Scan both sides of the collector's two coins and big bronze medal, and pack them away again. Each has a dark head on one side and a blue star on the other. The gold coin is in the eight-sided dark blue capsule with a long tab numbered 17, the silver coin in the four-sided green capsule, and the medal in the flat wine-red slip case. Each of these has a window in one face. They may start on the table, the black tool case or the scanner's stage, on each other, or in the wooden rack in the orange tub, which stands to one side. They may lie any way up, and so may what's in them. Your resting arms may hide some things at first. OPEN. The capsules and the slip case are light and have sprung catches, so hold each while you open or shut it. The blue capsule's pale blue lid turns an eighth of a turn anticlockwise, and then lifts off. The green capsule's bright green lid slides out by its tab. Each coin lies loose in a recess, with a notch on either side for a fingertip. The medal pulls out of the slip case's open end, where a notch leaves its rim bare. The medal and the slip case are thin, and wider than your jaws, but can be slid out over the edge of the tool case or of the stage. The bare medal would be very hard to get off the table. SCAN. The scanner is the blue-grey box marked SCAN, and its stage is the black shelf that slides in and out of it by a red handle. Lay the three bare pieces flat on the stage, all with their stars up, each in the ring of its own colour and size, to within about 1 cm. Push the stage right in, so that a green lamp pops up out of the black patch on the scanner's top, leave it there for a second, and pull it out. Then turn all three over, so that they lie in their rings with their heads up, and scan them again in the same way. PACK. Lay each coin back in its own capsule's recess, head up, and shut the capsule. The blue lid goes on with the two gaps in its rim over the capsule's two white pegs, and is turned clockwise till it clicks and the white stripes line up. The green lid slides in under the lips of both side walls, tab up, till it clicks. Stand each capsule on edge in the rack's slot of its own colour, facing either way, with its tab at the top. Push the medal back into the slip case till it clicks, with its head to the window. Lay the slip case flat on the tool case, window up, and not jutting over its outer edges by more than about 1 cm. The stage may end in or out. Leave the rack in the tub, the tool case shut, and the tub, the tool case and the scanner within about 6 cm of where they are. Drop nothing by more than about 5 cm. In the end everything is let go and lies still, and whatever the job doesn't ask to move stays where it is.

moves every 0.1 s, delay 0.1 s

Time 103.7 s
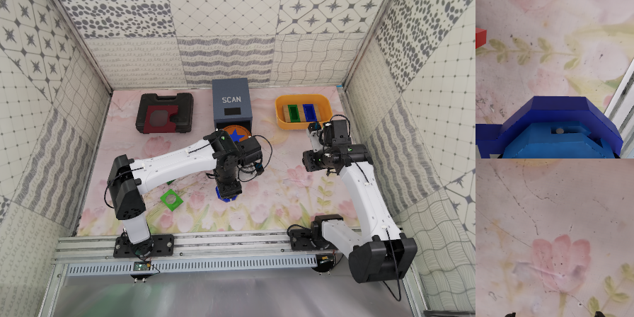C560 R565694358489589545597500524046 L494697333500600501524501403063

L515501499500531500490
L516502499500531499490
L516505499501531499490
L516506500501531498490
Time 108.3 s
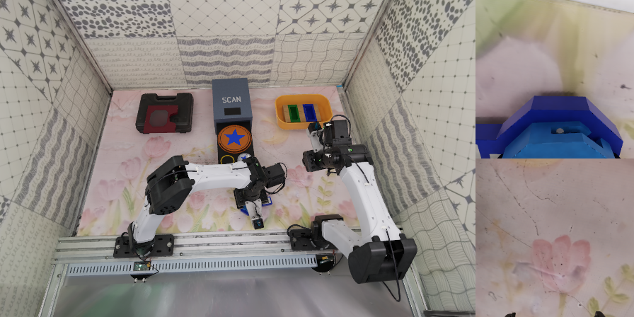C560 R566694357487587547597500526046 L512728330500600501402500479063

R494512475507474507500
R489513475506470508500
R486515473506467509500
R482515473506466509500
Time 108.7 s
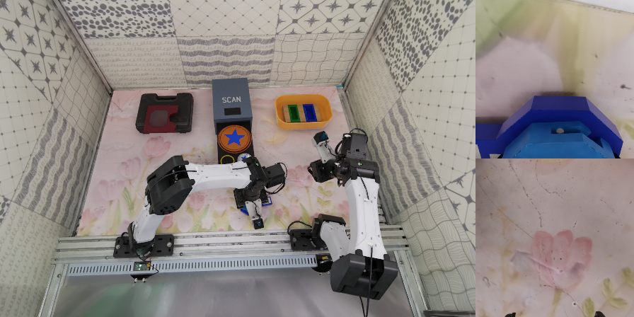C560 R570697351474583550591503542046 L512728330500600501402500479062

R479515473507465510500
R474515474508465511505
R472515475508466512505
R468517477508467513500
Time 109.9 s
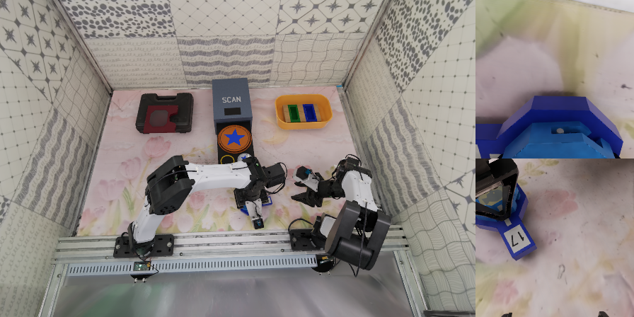C560 R550717338425564518527505596050 L513728330500600501402500479062

R467516496509480513500
R475511497507485511500
R480508497506490512500 L500501500
R483507496504493513500 L500503500
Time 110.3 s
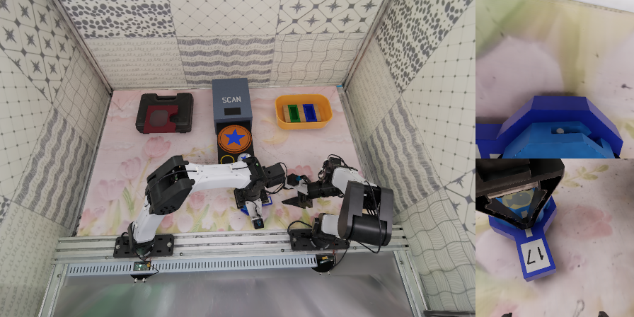C560 R543723338418557507508499600050 L513728330500600501402500479062

R483507492501494514500 L500504500
R484505492501495513500 L500504500
R485502492501495512500 L499505500
R487501492500496511500 L499505500
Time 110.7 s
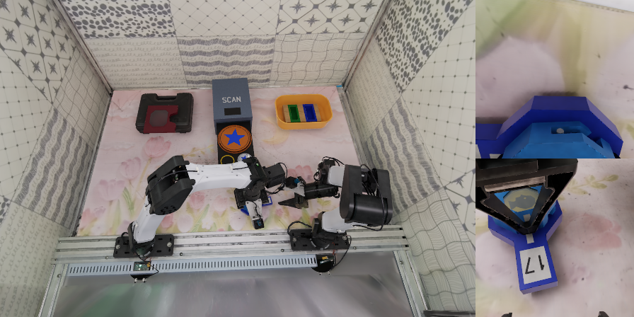C560 R540727338414551503502498600050 L513728330500600501402500479062

R489499491499497510500 L499505499
R491497490498498508500 L498508499
R492494490497499507500 L497511499
R493494488496500507500 L497511499
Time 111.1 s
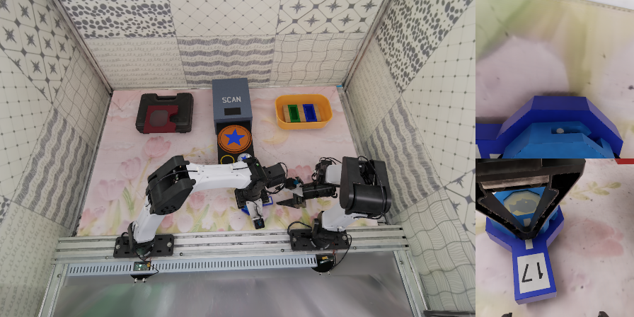C560 R539728339412548502500495600050 L514728330501600501402501479062

R493495488495500507500 L496510499
R493495488495500506500 L495508498
R495495490495500505500 L494507498
R496496492496500504500 L494506498
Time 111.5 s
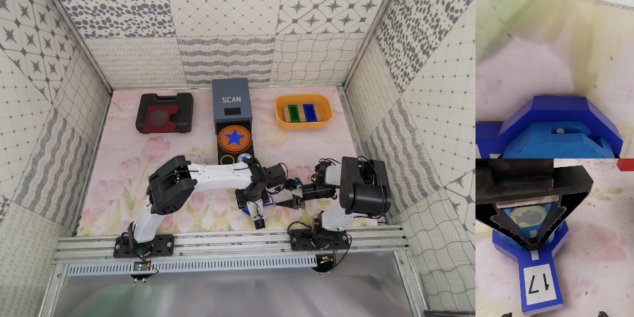C560 R538728337411545501500496600050 L514730330502600501402502479062

R498497495497500502500 L494506498
R499499496 L496504499
L498502499
hold
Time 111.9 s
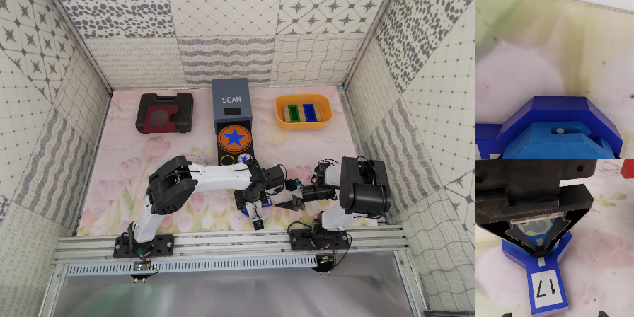C560 R537727336410543500500499600050 L513731330500600501402500479062

hold
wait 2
R495504504501496499500
R489508507502493499500
R484512507502490499500
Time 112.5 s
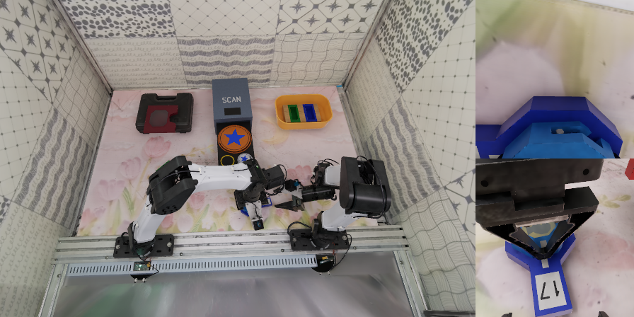C560 R535728334410543496495500600050 L513731330500600501402500479062

R485513510503491499500
R490510512504495500500
R491509512504496500500
R492507511504496500500
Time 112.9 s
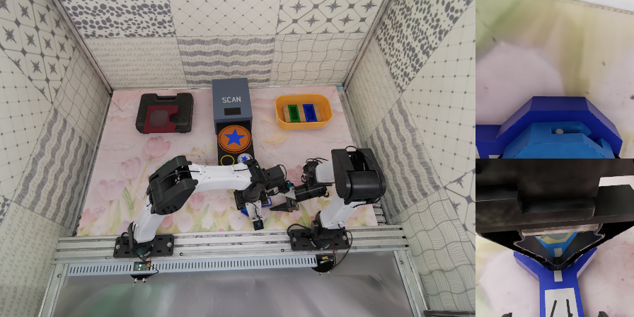C560 R531731334411543487486501599050 L513731330500600501402500479062

R491507510504496500500
R492506510503497500500
R494504510503498500500
R496502510
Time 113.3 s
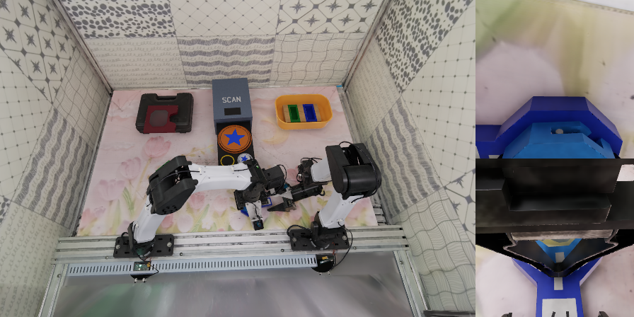C560 R529733334412543482480500598050 L513731330500600501402500479062

R498501510
R500501506
R500502503501501500500
R500503499500500500500
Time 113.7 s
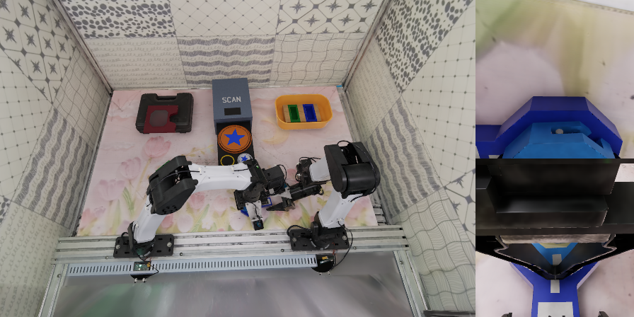C560 R528733334412543482479499598050 L513731330500600501402500479062

R500503499
R500502501
R500502502
R500501502
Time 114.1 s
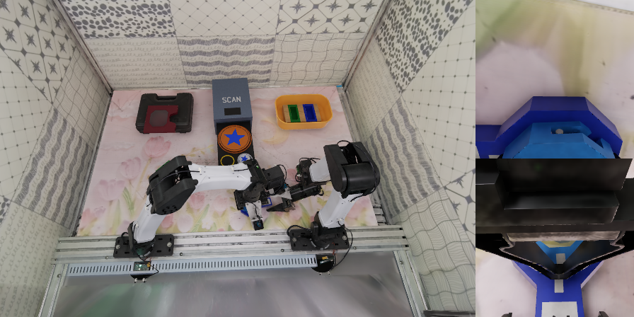C560 R528734334412543482479500598050 L513731330500600501402500479062

R500501502
R500501502
R500501502
R500501502
R500501502
R500500502
hold
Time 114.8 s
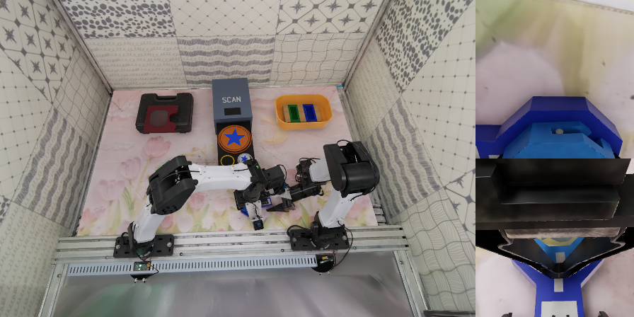C560 R528734334412543482479500598050 L513731330500600501402500479062

R500500501500501500470
R500500501500501500470
R500500501500500500483
R500500500500500500491
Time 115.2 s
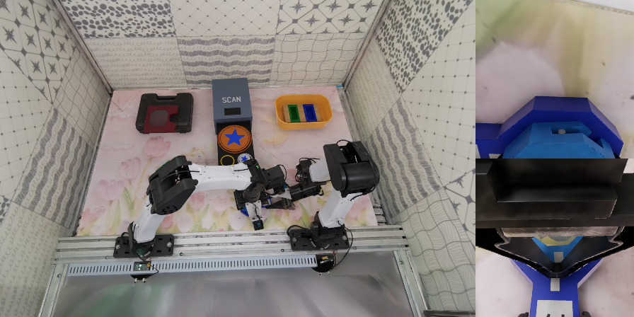C560 R528734334412543482480499598030 L513731330500600501402500479062

R500500500500500500491
R500500501500500500491
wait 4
L500500500500492500490
L500500500500485500490
L500500500500479500490
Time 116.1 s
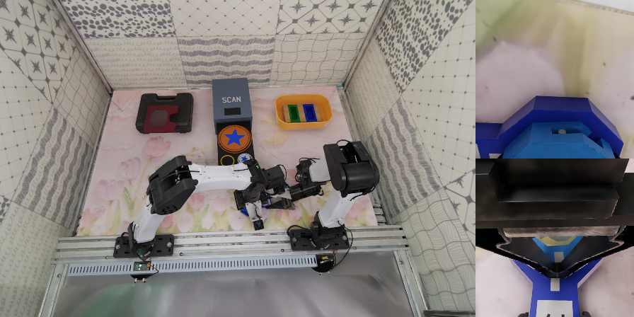C560 R528734334412543482480499598030 L513731330500600501404500472062

L500500500500475500490
L500500500500474500490
L500500500500473500490
L500500500500472499490
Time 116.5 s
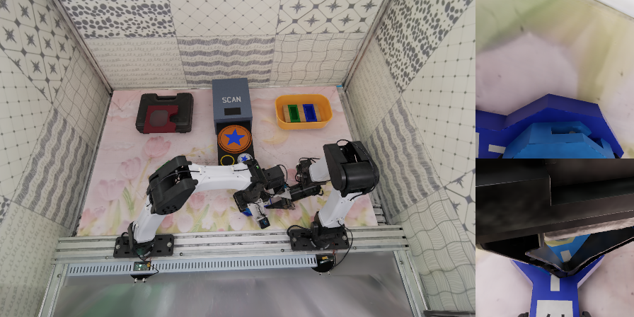C560 R528734334412543482480499598030 L513731330500600501411500454062

L500500500500472499490
L500500500500472499490
L500499500500472499490
L500500500500472499490
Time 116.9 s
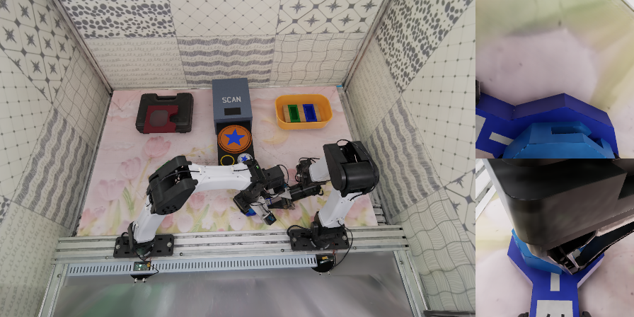C560 R528734334412543482480499598030 L513731330500600501426500433062

L500500500500472499490
L500500500500472499490
L500500500500471499490
L500499500500479500490
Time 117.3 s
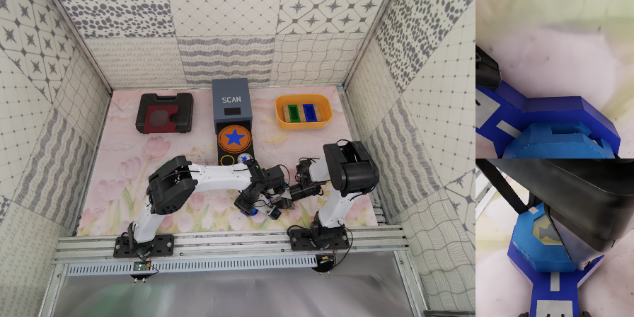C560 R528734334412543482479499598030 L513731330500600501445501416062

L499500500500486500490
L500500500500494500490
L500500499500500499490
L503489500500500498490
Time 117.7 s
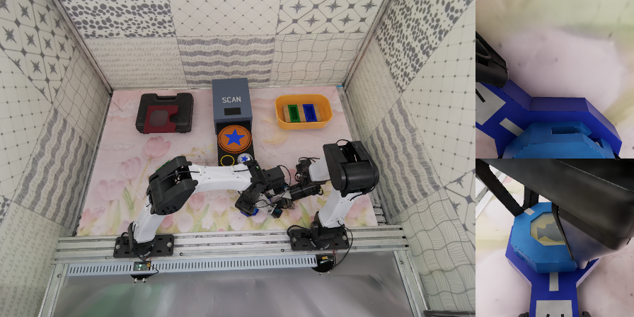C560 R528734334412544482479499598030 L513731330500600501447501415062

L505478501501499496490
L505474501501499496490
L504470501501499496490
L504472502501499496490
L505477502501499496490
L505487501
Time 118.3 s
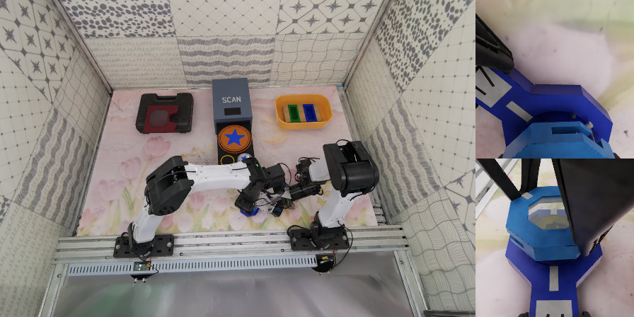C560 R528734334412544482479499598030 L513726330500600501447501415062

L504494501500499498490
L504497501
L503500500500499499490
L502502500
L502502500
L502502500
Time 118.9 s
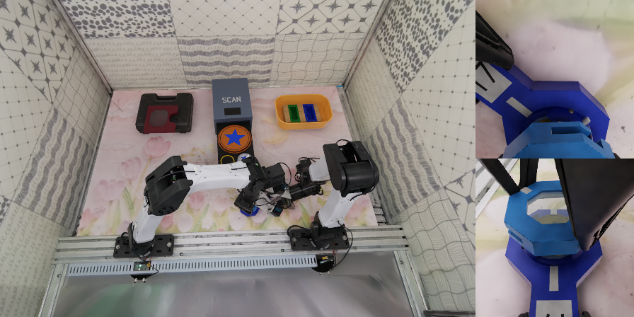C560 R528734334412544482479499598030 L512727329499600501447501415062

L503501500
L504500501
L504500501
L503500501
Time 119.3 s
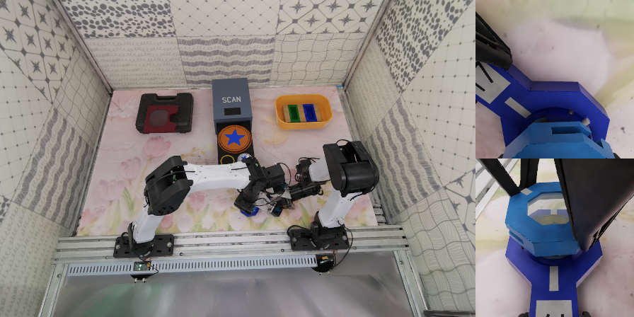C560 R528734334412543482479499598030 L512727329500600501447501415062

L502500500
hold
hold
hold
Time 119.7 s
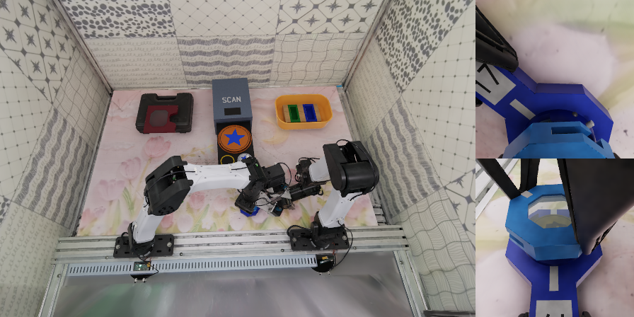C560 R528734334412543482479499598030 L513727330501600501447502415062

hold
L487493504
L475485508
L476483508
L472480512
L468485512
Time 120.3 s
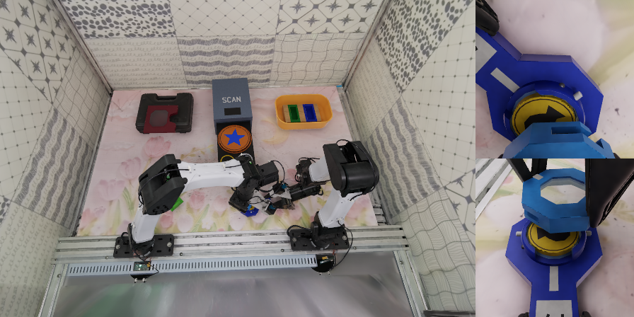C560 R528734334412543482479499598030 L506724331500600501449501414062

L460491511
L463497512
L471501512501502498490
L477504510501503498490
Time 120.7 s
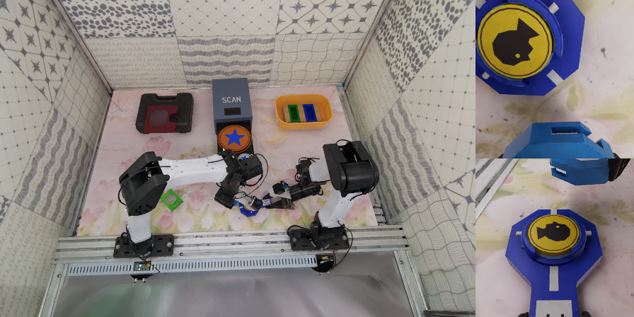C560 R528734334412543482479499598030 L492724334498600500450499413062

L482504509502503498490
L490501507502503497490
L496501506502503497490
L500503506502503497490
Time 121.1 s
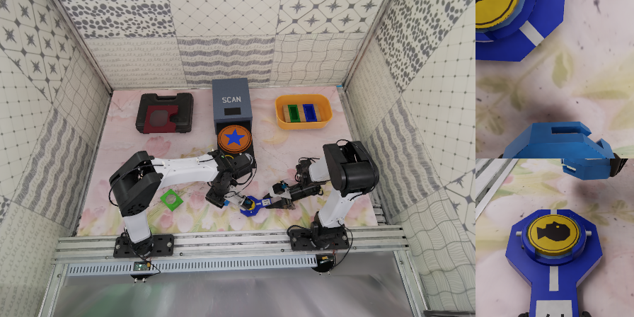C560 R528734334412543482479499598030 L487727335498600500449499414062

L500505504502502497490
L499506504
L500506504
L501505504
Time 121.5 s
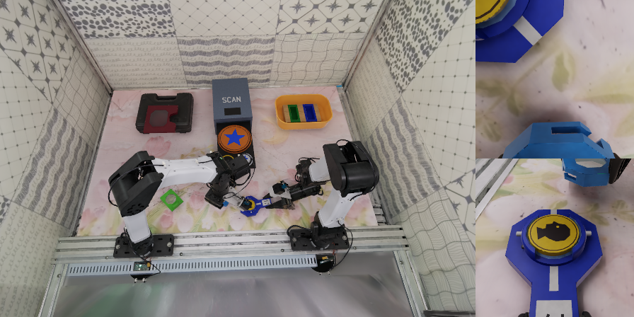C560 R528734334412543482479499598030 L487730335499600500449500414062

L500506504
L500505503
L500502503
L500501503
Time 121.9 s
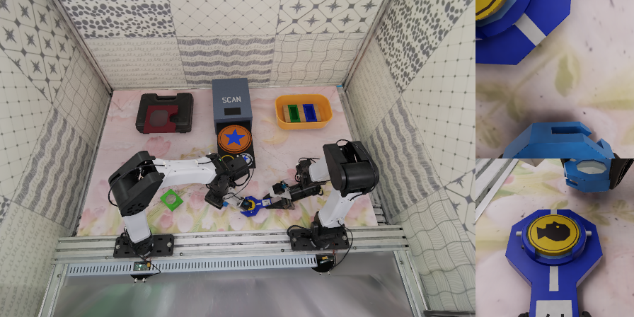C560 R528734334412543482479499598030 L487731336501600501449501414062

L499500502
L499501502
L498501502
L498501501
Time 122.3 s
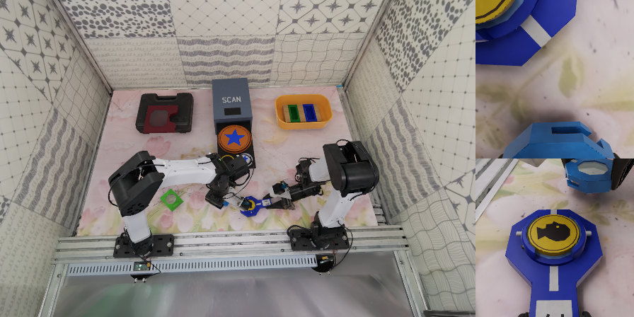C560 R528734334412543481479499598030 L487731336501600501449502414062

hold
hold
hold
hold
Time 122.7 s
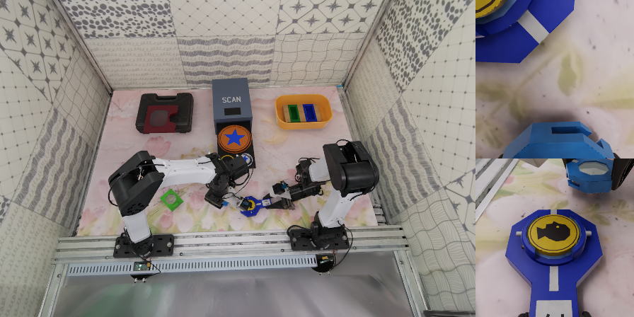C560 R528734334412543481479499598030 L487731336501600501448501415062

R500500500500500500522 L500503500
R500500500500500500522 L500507500
R512491502496501497515 L500509500
R524481504492501493500 L501511501
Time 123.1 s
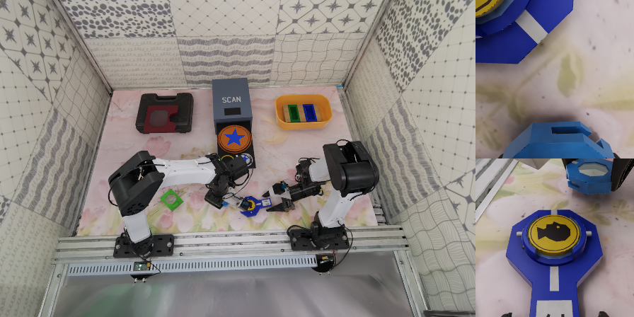C560 R528734333412543481479501598050 L486732336501600501448502415062

R524481505493501493500 L501510501
R523479501491502492500 L501508501
R523479493488503491500 L500505501
R522479497488510490500 L500504501
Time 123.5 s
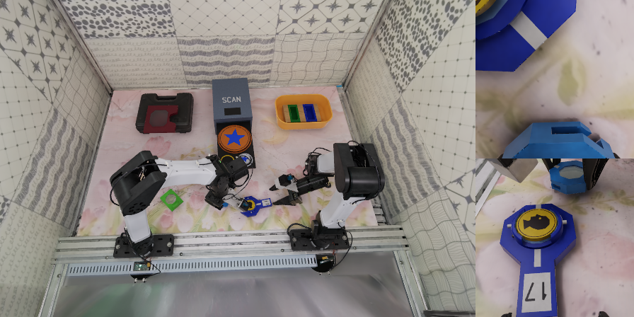C560 R536728338414549483485507599050 L487734336501600502448502415062

R520479503490516489500 L499503500
R516481503490520490500 L499503500499500502514
R516484505489523490500 L499503500499500502514
R516487506488524491500 L502487498500502501511
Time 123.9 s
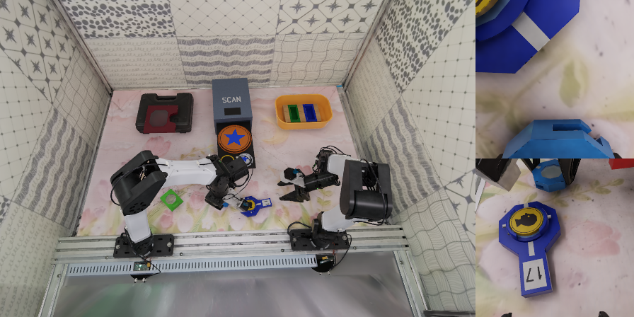C560 R542720341418557498503509600050 L487735336500600501448501415075

R515488507488525491500 L505470498500503500500
R511493505489519494500 L506468498501503499500
R512493507490520494500 L514467497501510499500
R514492509490522493500 L517469493501518499500
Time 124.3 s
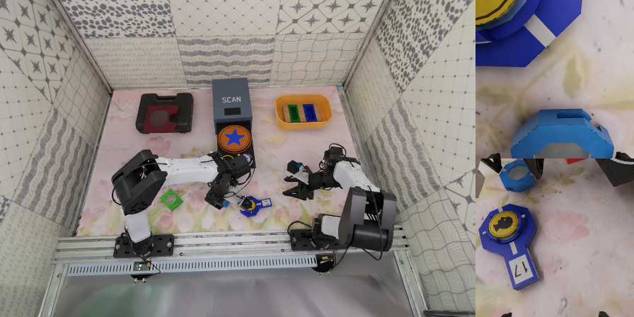C560 R546715343424564511526514595050 L489729336500600501444500417075

R516488512491524491500 L524468490501525499494
R516484514493525491500 L525471489501528500494
R518483517493526491500 L524476488500529502488
R519482519494527490500 L522480488499529503491
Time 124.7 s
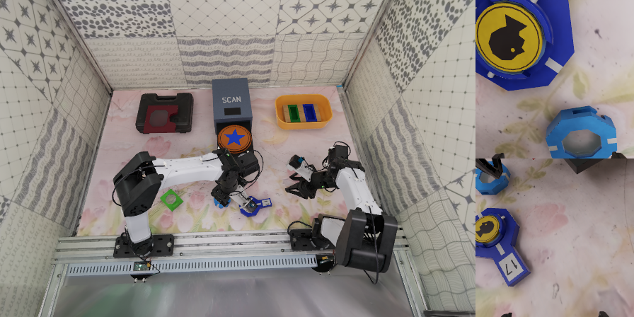C560 R550711345434571524549516586050 L498720335503600502425504434064

R520482520494528490500 L522480489500529504487
R520481520495528490500 L522478488500529503491
R521480520495529490500 L522477488500530503491
R521480521496529490500 L521478488500530503495
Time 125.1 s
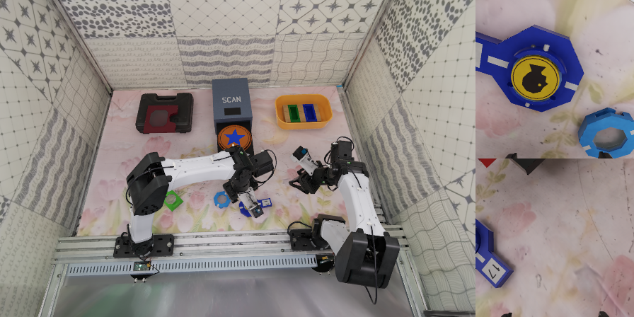C560 R554707348447578533567515573050 L507715333503600502411504455052

R522479521497529489500 L516492489500526503500
R523479522498529489500 L512505490499522504500
R519483518500522492500 L504509491499514504500
R518483518500521492500 L502505494499509503500
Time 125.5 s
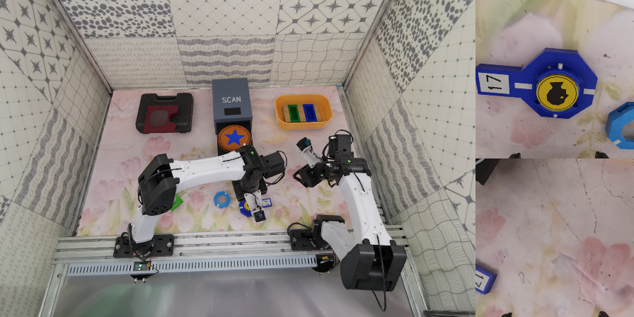C560 R558702351463585539583511555050 L511715331501600501403501475050

R517484517501520493500 L502498496500505500500
R515481519502519493500 L502495497500503499500
R513484517503515494500 L502495497
R512486516503513495500 L502495497
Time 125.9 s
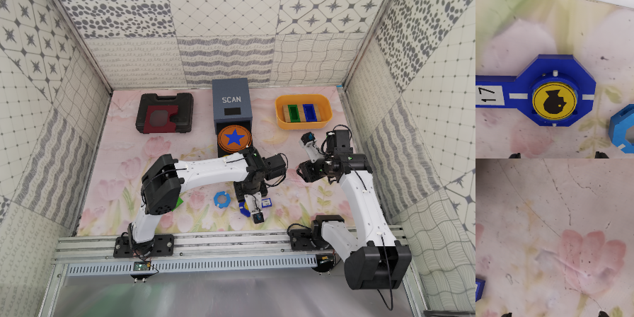C560 R561699353475588541591507540050 L511716331500600501402500478050

R511486516503512495500 L502495497
R510485516503512495500 L502495497
R509483517504512495500 L501496498
R510483517504512495500 L500497499
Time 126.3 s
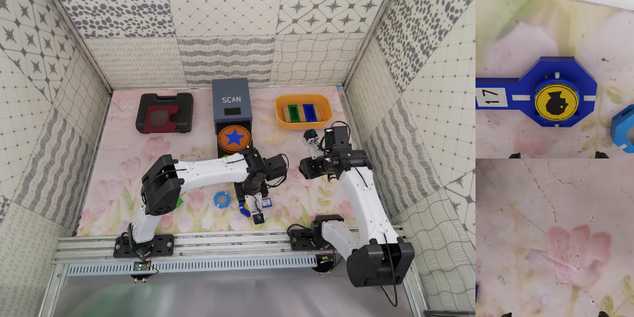C560 R563698354482590540594504533050 L512715330501600501402501479050

R509485516505510496500 L499497500
R507487515505508497500 L499498500
R505489514506505497500 L500498500
R503489514506503498500 L500498500
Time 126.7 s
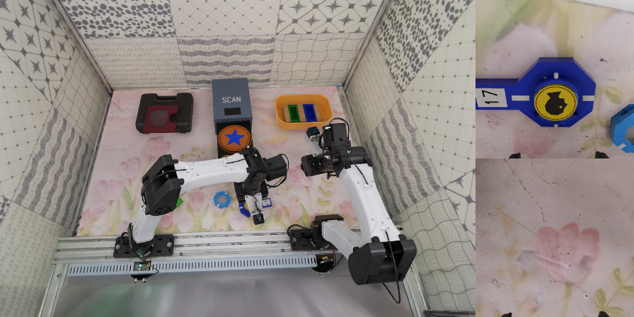C560 R564697354487591540596502526050 L512715330500600501402500479050

R503488514506502498500 L500498500
R502488514506502499500 L500498500
R502490513506502499500
R501493510505501499500
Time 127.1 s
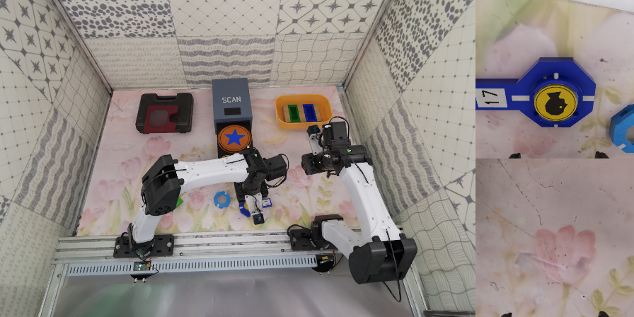C560 R565695356488590543597501525050 L512715330500600501402500479050

R500496507503501500500
R500497504
R500498503
R500500501
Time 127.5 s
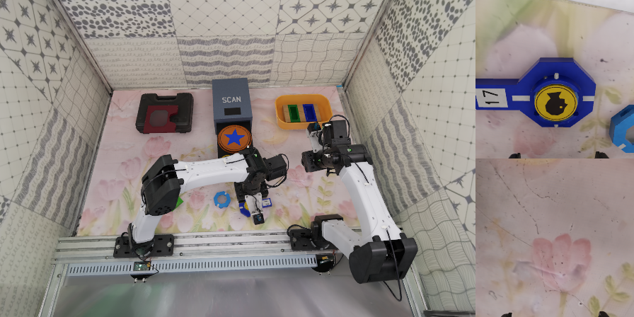C560 R565694358489589545597500524050 L512715330501600501402501479050

hold
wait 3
L497514498500500502500
L495525496
L494529496499500503500
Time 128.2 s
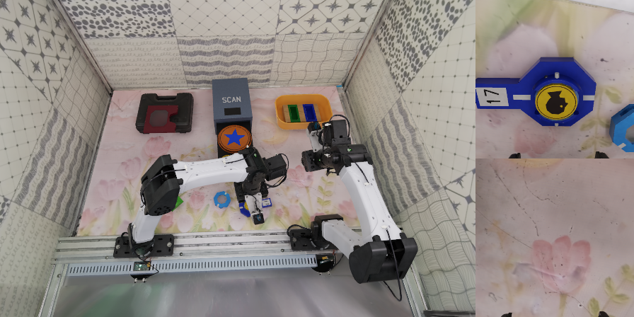C560 R565694358489588545597500524050 L510718329499600500402499479050

L497529497
L503525499
L503526499
L503525498
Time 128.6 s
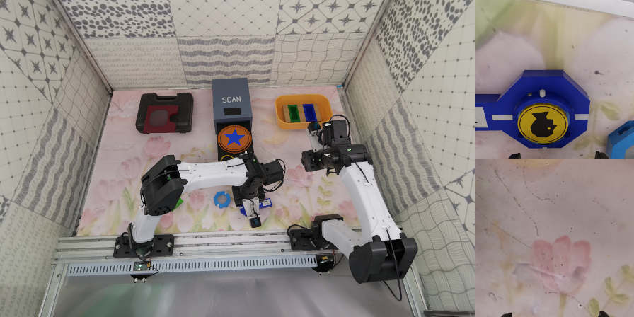C560 R565694358489588545597500524050 L510723329499600500402499479050

L503523498
L502523498
L500522498
L499520498500501503500
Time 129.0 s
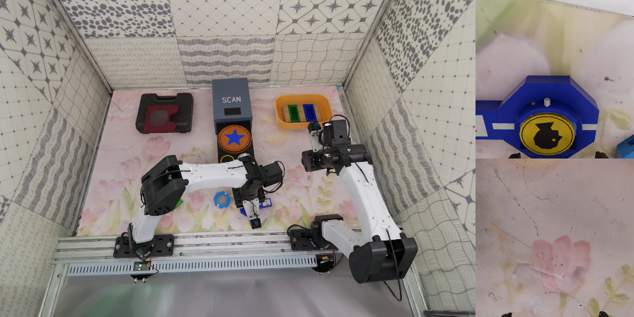C560 R565694358489588545597500524050 L511725329501600501402501479050

L499519498499501503500
L501515499500501502500
L504512500
L503512499
